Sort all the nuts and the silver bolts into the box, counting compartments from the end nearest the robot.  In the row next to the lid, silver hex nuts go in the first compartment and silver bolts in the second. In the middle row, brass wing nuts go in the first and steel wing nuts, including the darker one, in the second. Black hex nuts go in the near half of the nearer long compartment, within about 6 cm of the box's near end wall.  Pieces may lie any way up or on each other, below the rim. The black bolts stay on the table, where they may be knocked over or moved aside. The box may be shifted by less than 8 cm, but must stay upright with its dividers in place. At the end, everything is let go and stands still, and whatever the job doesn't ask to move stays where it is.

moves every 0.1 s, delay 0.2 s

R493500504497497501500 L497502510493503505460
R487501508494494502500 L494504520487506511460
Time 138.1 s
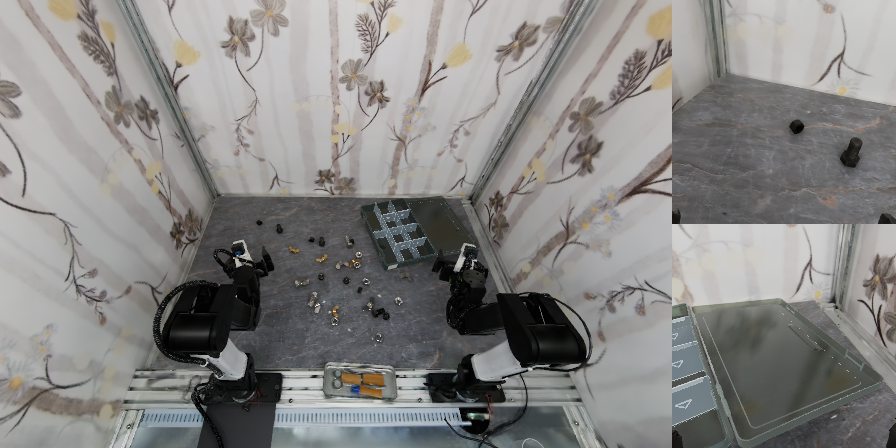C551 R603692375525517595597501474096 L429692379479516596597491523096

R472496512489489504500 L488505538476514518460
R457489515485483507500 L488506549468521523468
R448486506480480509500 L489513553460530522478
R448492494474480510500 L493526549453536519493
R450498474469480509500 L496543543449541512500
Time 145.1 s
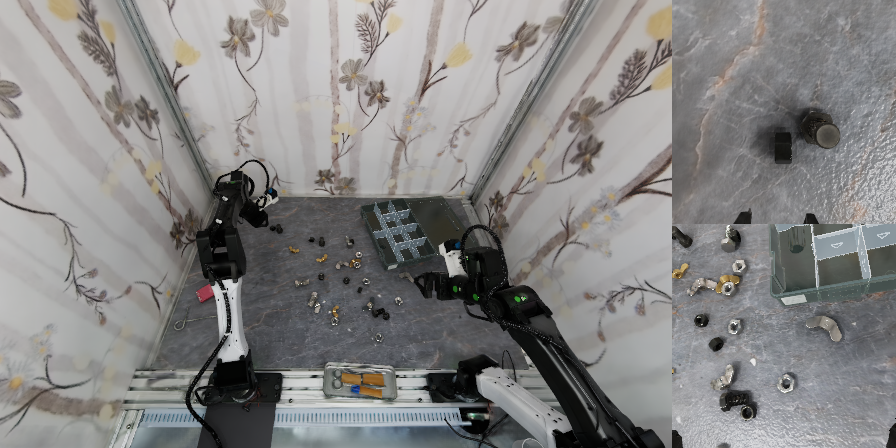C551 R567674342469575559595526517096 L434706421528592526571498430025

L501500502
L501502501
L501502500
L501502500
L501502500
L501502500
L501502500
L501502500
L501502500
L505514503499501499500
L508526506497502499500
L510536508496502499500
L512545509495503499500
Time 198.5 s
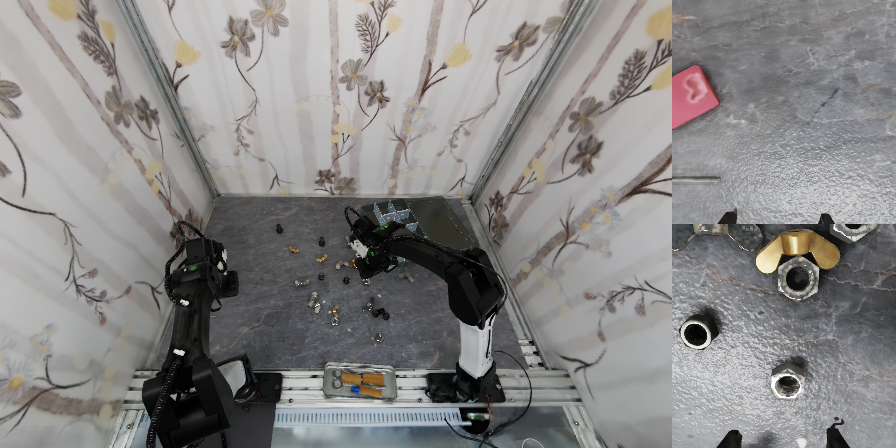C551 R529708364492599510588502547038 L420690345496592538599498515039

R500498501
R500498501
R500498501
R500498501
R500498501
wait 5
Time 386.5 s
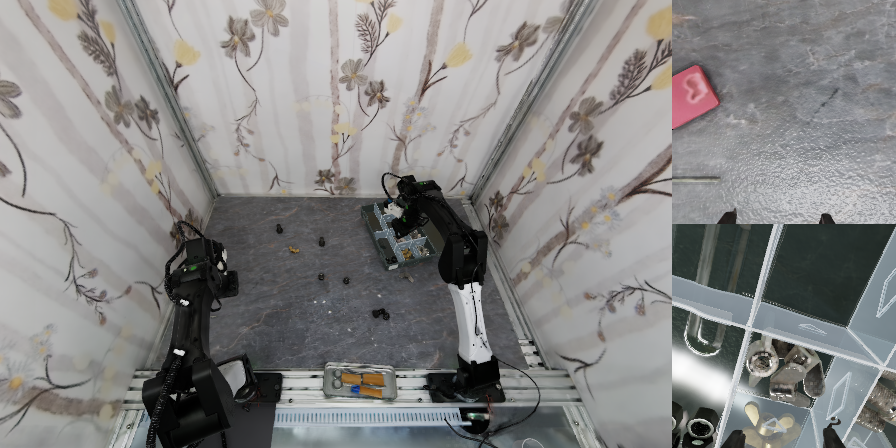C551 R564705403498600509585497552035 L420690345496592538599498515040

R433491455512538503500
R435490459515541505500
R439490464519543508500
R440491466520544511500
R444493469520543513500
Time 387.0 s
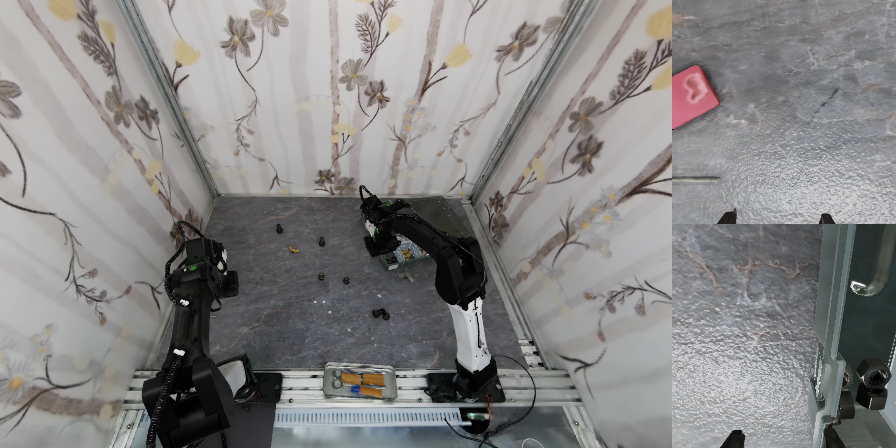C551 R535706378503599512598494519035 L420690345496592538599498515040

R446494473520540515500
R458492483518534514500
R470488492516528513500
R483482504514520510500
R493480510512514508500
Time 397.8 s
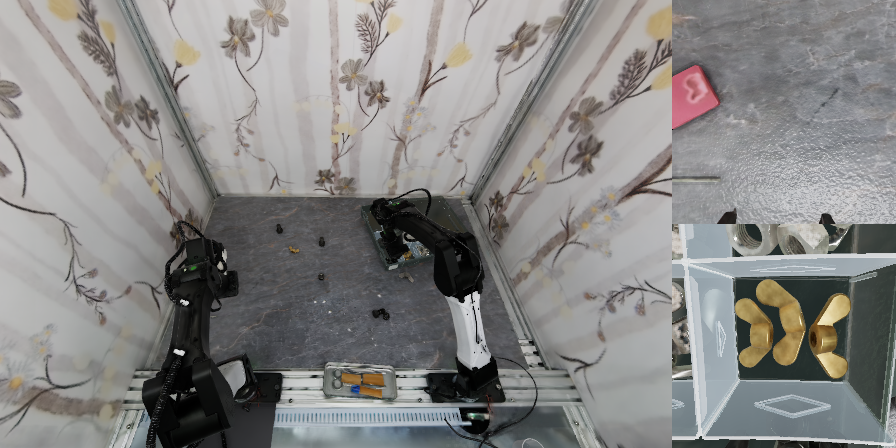C551 R558710387524596511525505403033 L420690345496592538599498515040

R467487487496461499500
R459500484492452498500
R455502485492446498500
R454503486492444498500
R454504488493442498500
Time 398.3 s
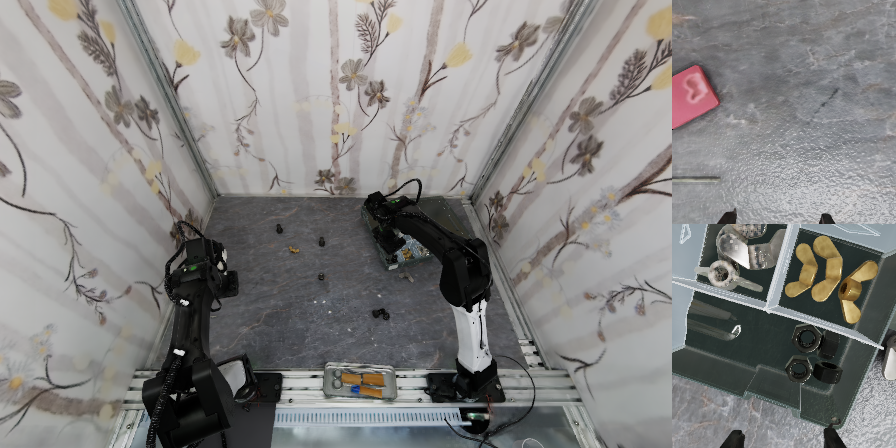C551 R547700384516597520558507419035 L420690345496592538599498515040

R452506489494442498500
R452510489494441497500
R451512488495441498500
R451512488496441498500
R450510488497441499500
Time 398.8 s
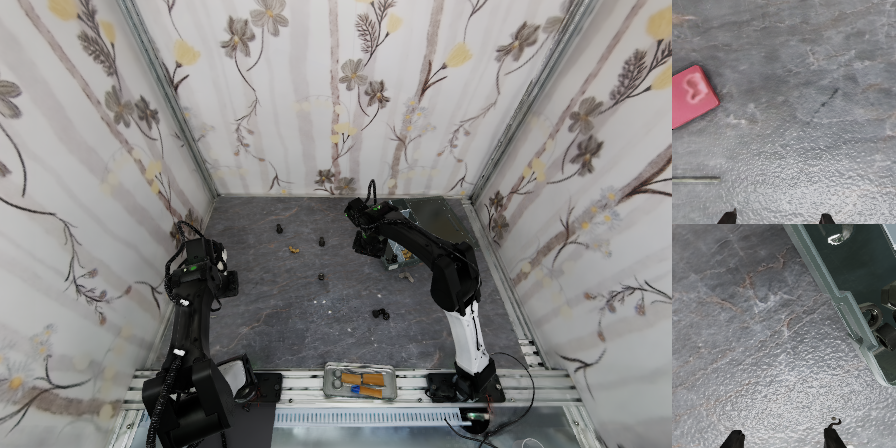C551 R529701378506598518597499474035 L420690345496592538599498515040

R449509490499440500500
R449510489499440501500
R449511488500440501500
R448511488501440502500
R451510488502443502500
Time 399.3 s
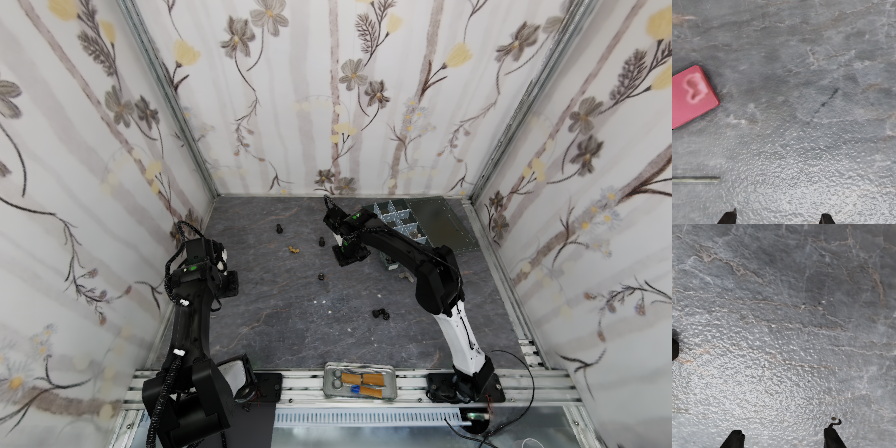C551 R509704374496599515586496550035 L420690345496592538599498515040

R454509488503447503500
R463507491503457503500
R471506493502466503500
R481505497501478504500
R489504499500487503500
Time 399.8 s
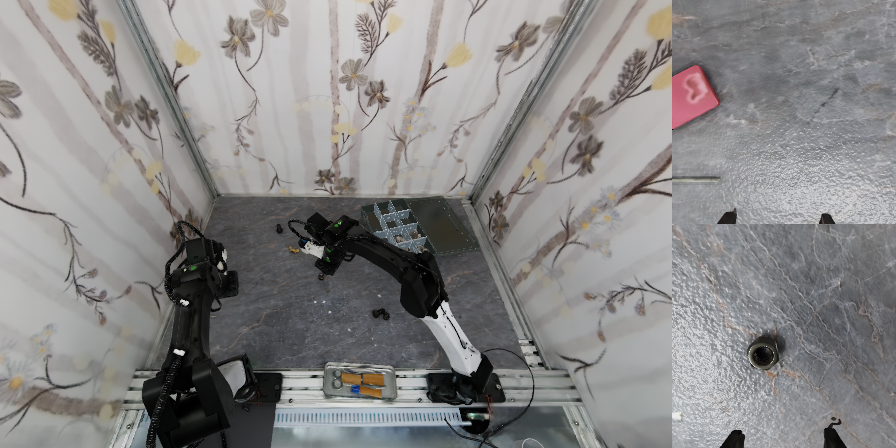C551 R495707370488598513547494588035 L420690345496592538599498515040

R492504500500493503500
R493504500499495503500
R493504501499496504500
R493504500499497504500
R494504501499498503500
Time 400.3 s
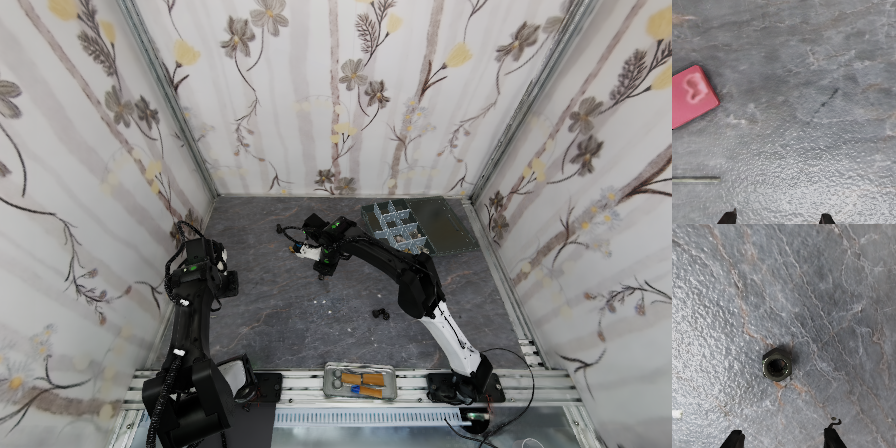C551 R492707369486598512536494593035 L420690345496592538599498515040

R496504501
R499504501
R499503501
hold
hold
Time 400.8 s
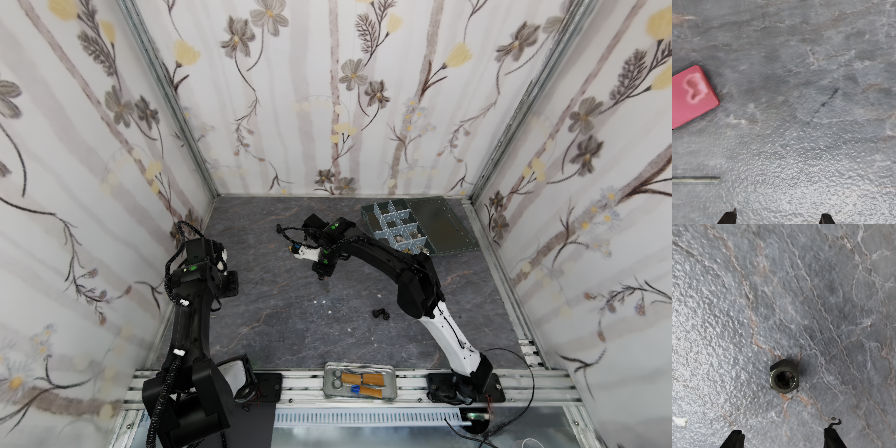C551 R491708369483598510533496594035 L420690345496592538599498515040

hold
R499511503499501499500
R497523504498501498500
R496531505497500497500
R496533504497500496500
R497524503498500497500
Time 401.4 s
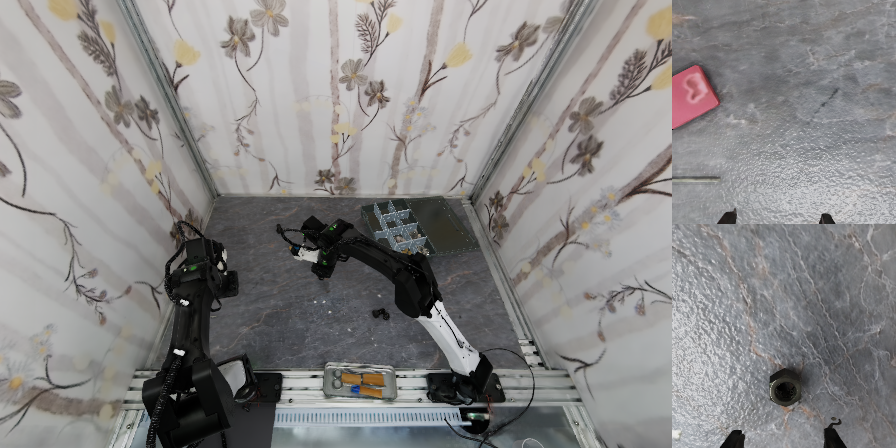C551 R490715369485599508533497594035 L420690345496592538599498515040

R498516502
R499505502
R499499502
R500498501
hold
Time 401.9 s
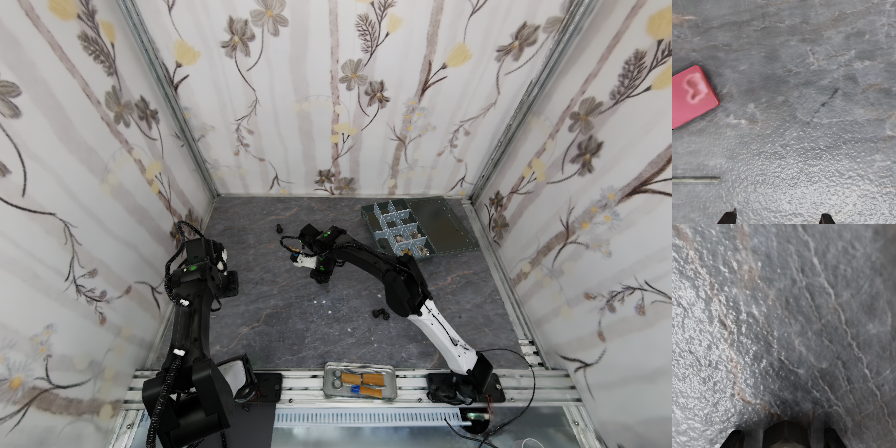C551 R489723370488599506533499594035 L420690345496592538599498515040

hold
R501498500
R501498500
R501499500
R501498500
R501499500
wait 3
R501499500500500499465
R500498501500500500465
R500499501500500500481
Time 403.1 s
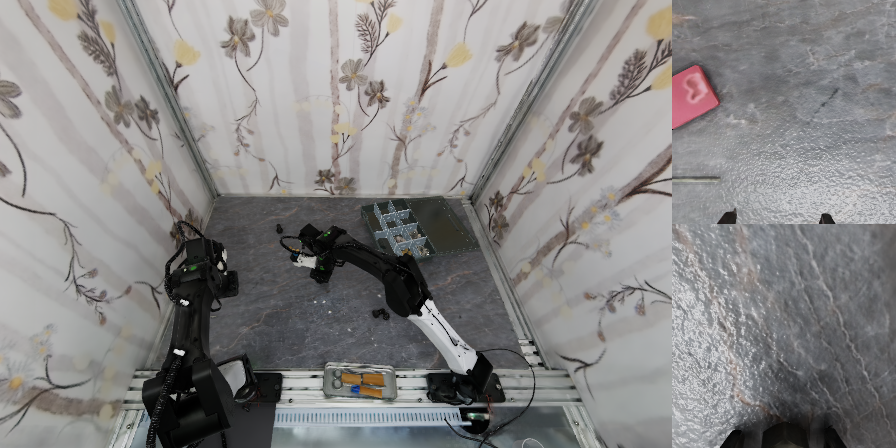C551 R489723370488599506533499594028 L420690345496592538599498515040

R501502500500500499481
R501502500500500499481
R500488500502500501490
R500474501503500504490
R510462503504497504490
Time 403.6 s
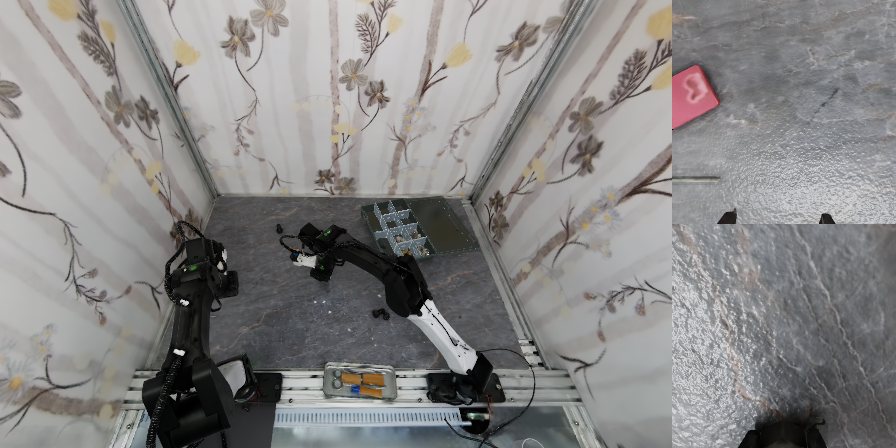C551 R489722370488599506533498594020 L420690345496592538599498515040

R519451505505494505490
R543444514506486504490
R562444522506480504490
R576450526506476504490
R579457526506473504490
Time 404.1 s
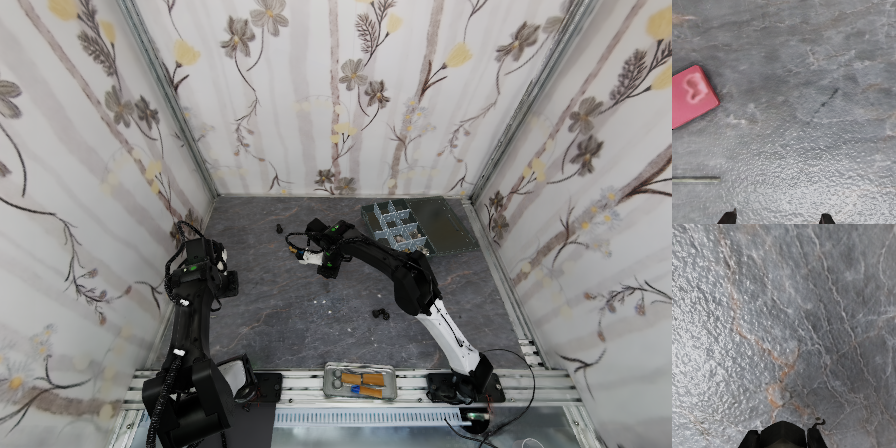C551 R498714371489599506526497597020 L420690345496592538599498515040

R577466522507471504490
R574471519507469504490
R570480516506469504490
R565486516506471504490
R549492510505476504490
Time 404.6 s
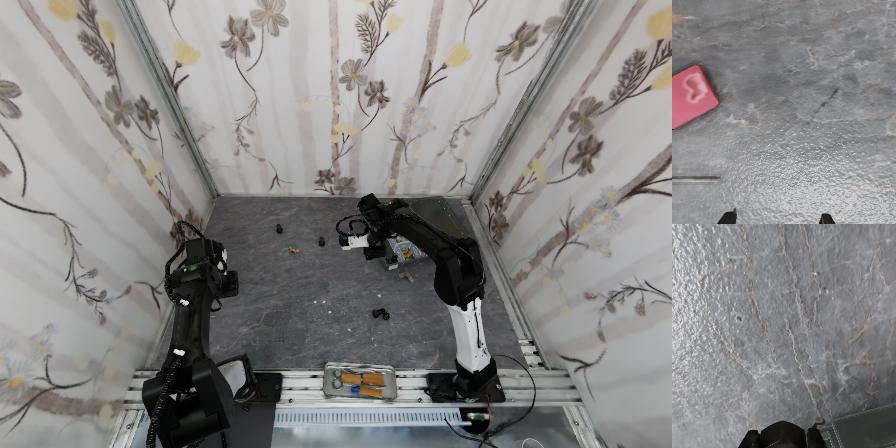C551 R533703382487599506501494600020 L420690345496592538599498515040

R533495505504480504490
R512492500504485504490
R499489497503489504490
R494488495503493504490
R495488495502496504490
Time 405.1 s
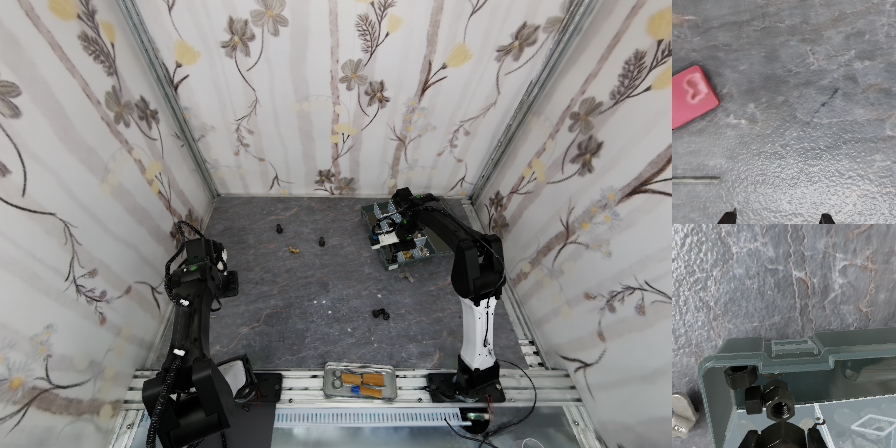C551 R553705387485599505480492598020 L420690345496592538599498515040

R495488495502498504490
R496488495501499504490
R496489496501499503490
R497491497
R499496497
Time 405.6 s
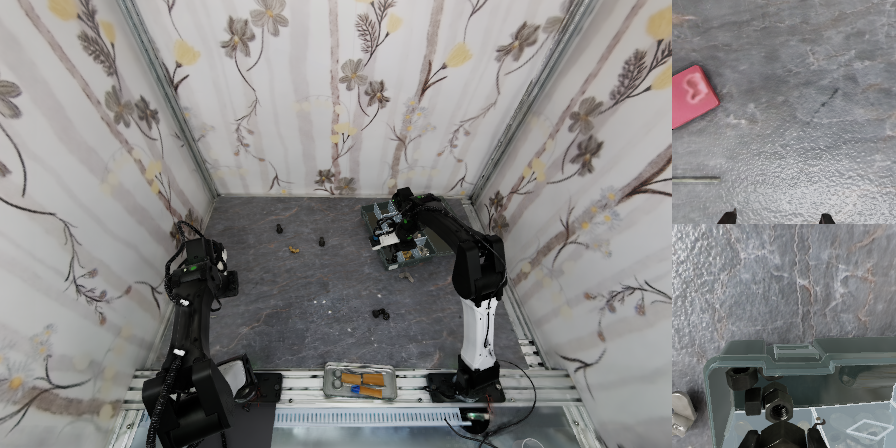C551 R552703386482598505476490597020 L420690345496592538599498515040

R500500497
R500502498
R500502499
hold
hold
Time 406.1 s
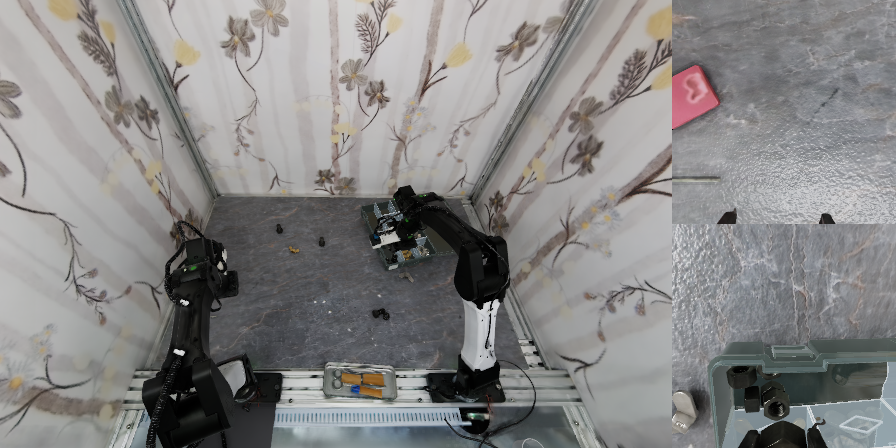C551 R551701386481598506476489596020 L420690345496592538599498515040

R500512500498500499490
R499522500495500498490
R499532499493500498490
R500541499490500497490
R500543499490500497490
R500539500491500497490
R499525503495500498490
R499515504
R498509504499500500514
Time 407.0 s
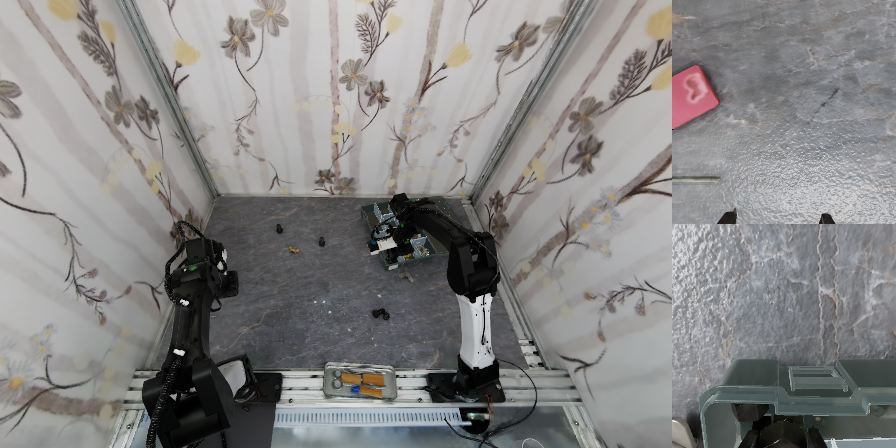C551 R551712385483599497475499597020 L420690345496592538599498515040

R498509504499500500508
R499509504499500500506
R499509504
R499509503
R500508501
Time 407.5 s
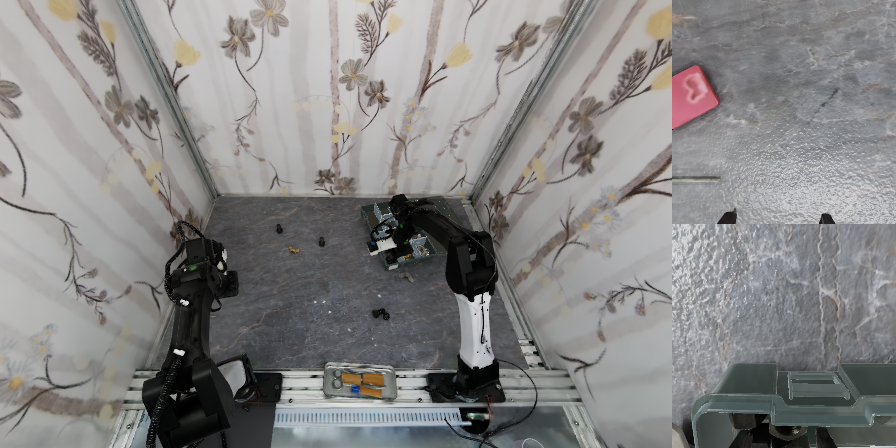C551 R551713385483599497475499597028 L420690345496592538599498515040

R500504500
hold
hold
hold
hold
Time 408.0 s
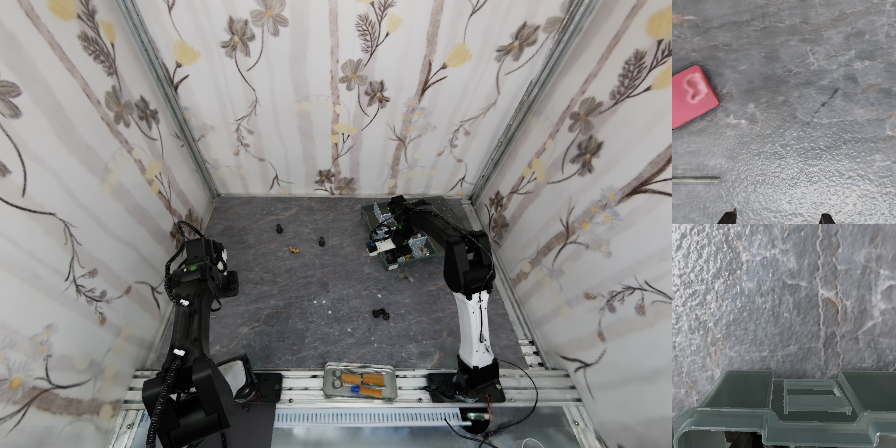C551 R551715385483599496475500597028 L420690345496592538599498515040

R500486500503500501500
R500472500506500502500
R498456500511501503500
R495441500515501504500
R477447500516504506500
R461463500514507507500
R439488499510511509500
R427502502508515511500
R421506506507519515500
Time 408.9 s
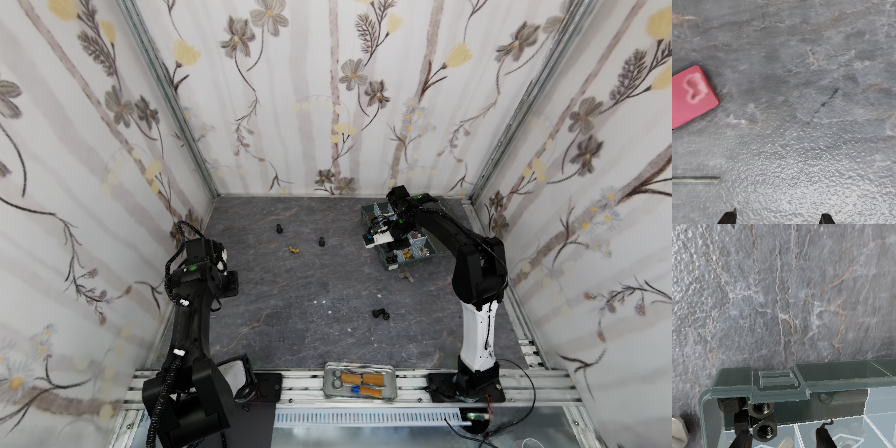C551 R540700386477597512477483596028 L420690345496592538599498515040

R419510511506522517500
R419516514504524519500
R418517515503525521500
R415510518503525524500
R412501522504526527500
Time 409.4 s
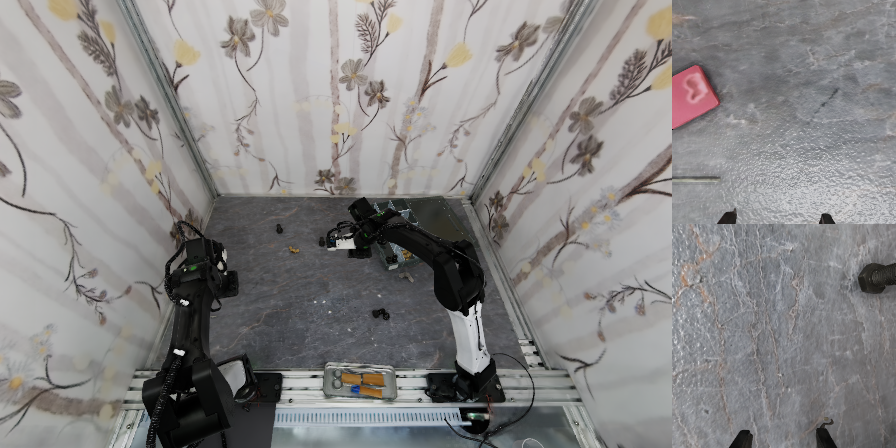C551 R510705384466592520495477597028 L420690345496592538599498515040

R416495524504525528500
R421494523503524529500
R439492521502520524500
R454489521502517521500
R473484520503513515500
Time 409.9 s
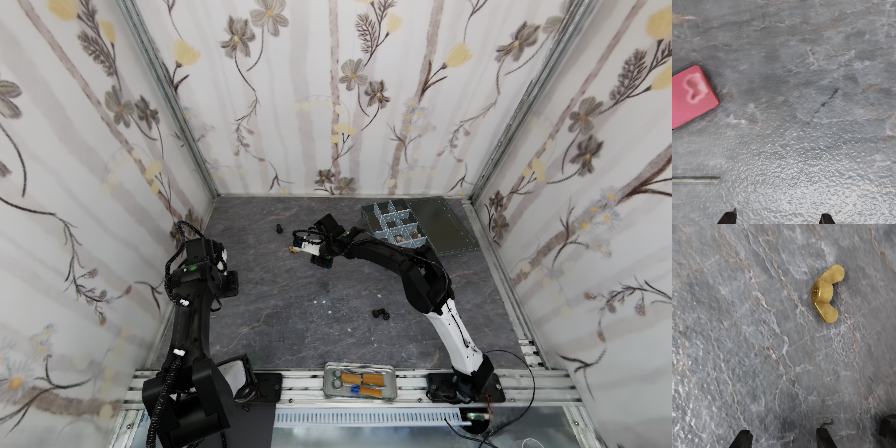C551 R479714386449582528522481596028 L420690345496592538599498515040

R485481519505510511500
R490481517506507508500
R492483515506505507500
R493484514506504506500
R493485513506504505500
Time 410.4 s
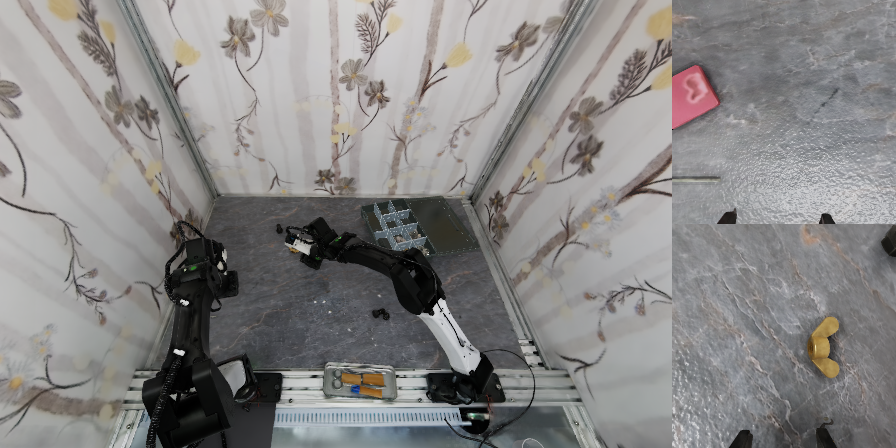C551 R471715388444577531533486593028 L420690345496592538599498515040

R495487511505503504500
R496489508504502503500
R498493505502501502500
R499496502
R500498501
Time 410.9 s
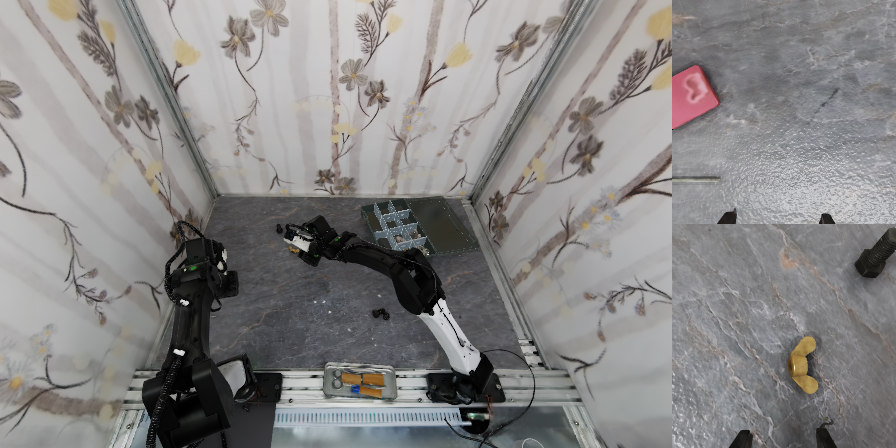C551 R470711391442573537537483592028 L420690345496592538599498515040

hold
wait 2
R491506508501500501500
R482512516502500503500
R479522518502500502500
R484535515
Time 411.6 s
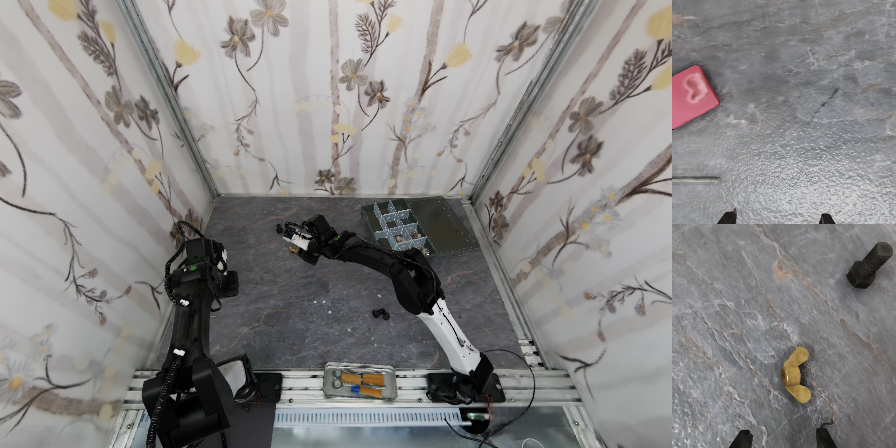C551 R468710393441571538537482591028 L420690345496592538599498515040

R490536509
R493529506499500499500
R498518502
R500509500
R500503500
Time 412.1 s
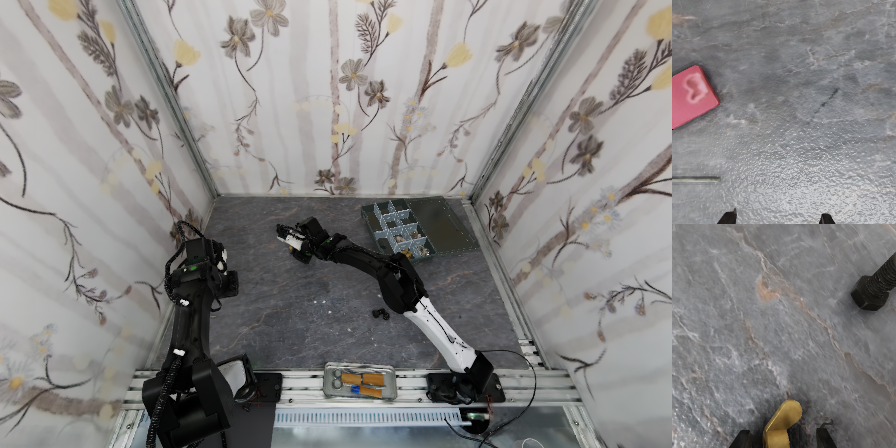C551 R461720399440569540538481591028 L420690345496592538599498515040

R500502500
R500502500
R500503500
R500502500
R500503500
R500503500
R500503500
R500503500
R500503500
hold
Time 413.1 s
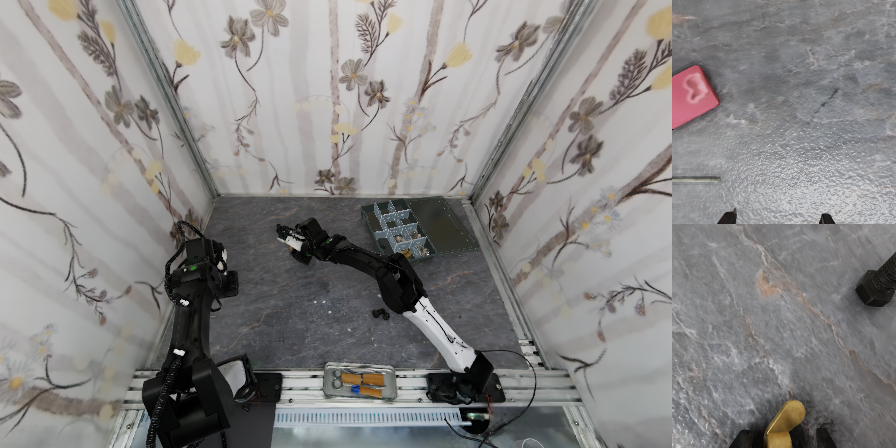C551 R461721399440569540538481591028 L420690345496592538599498515040

hold
R500501499500500500473
R500501499500500500473
R501501499499500499487
R501502499499500499487
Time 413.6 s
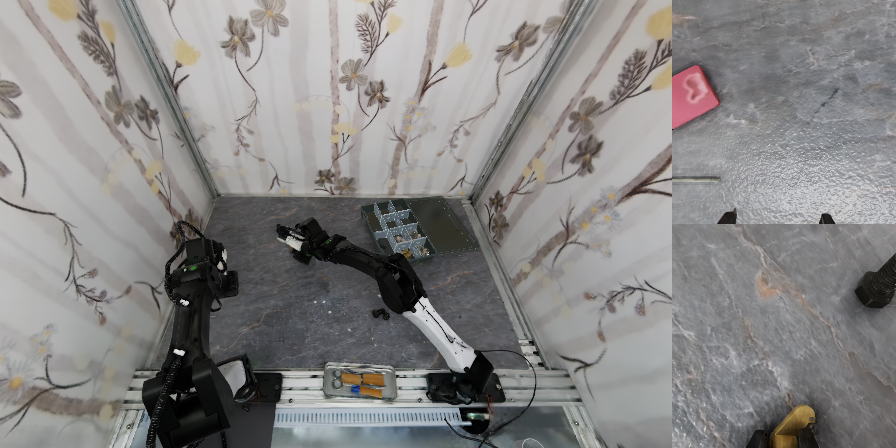C551 R461720400439569540538481591014 L420690345496592538599498515040

R501502499499500499487
R501501499
R502502499
R502501499
R501501499
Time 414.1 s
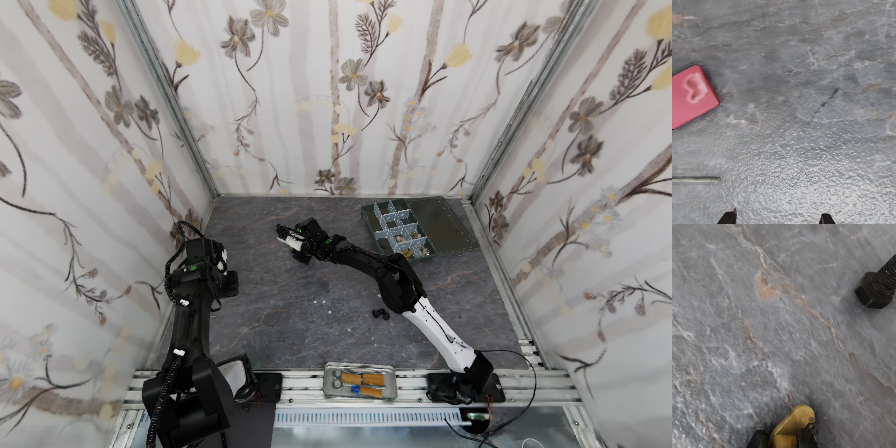C551 R461721400439569540538481591013 L420690345496592538599498515040

R501501499
R501501499
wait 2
R501487499501500501490
R501472499502500502490
R501451499505500505490
R501429498507500507490
R506415499509499508490
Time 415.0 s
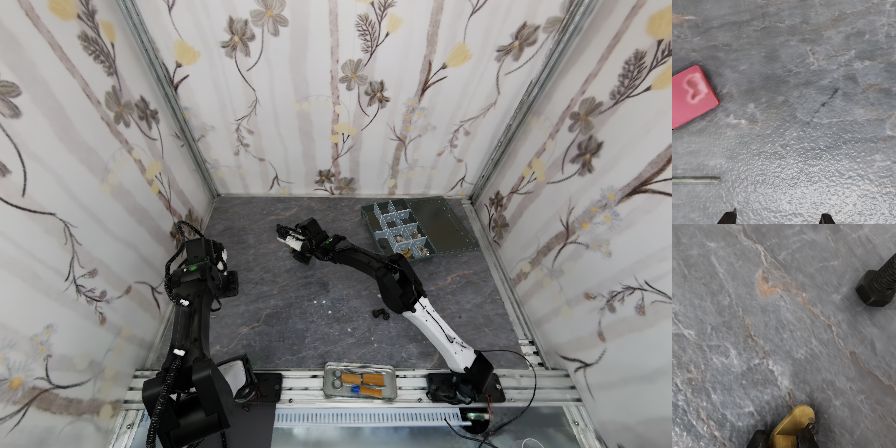C551 R461721399440569539538481591013 L420690345496592538599498515040

R508403501511499509490
R530420501511496502490
R551444499509494495490
R576468499507492488490
R589479501506491485490
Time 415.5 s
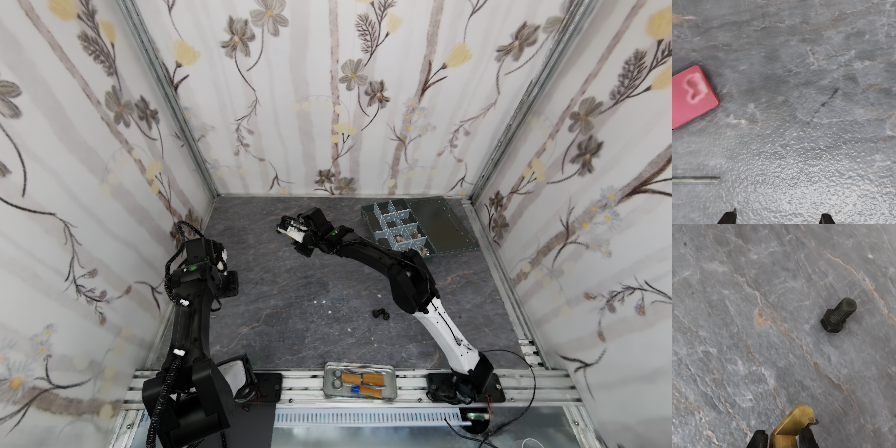C551 R466702397438566542537477590013 L420690345496592538599498515040

R592481499506489485490
R588478496506487487490
R584477492506486489490
R583480490506486490490
R584484489505487491490
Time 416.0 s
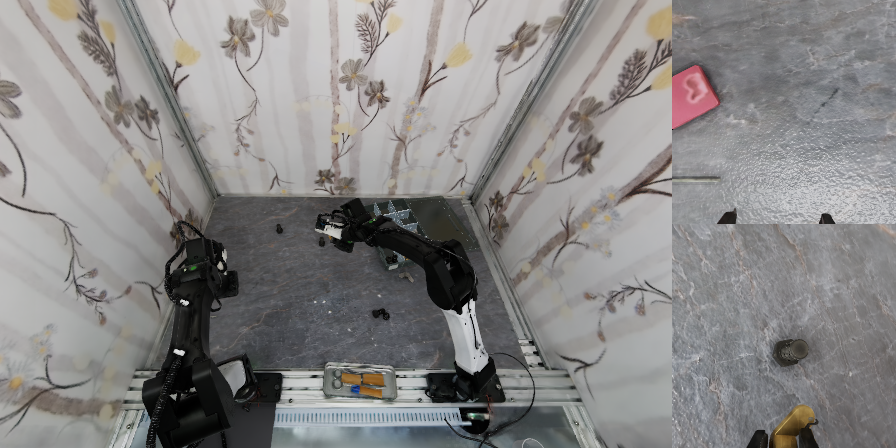C551 R502701397452579538526471592013 L420690345496592538599498515040

R584488489504488491490
R583492489503489492490
R582495487502489493490
R577497486501490494490
R572498485501490495490
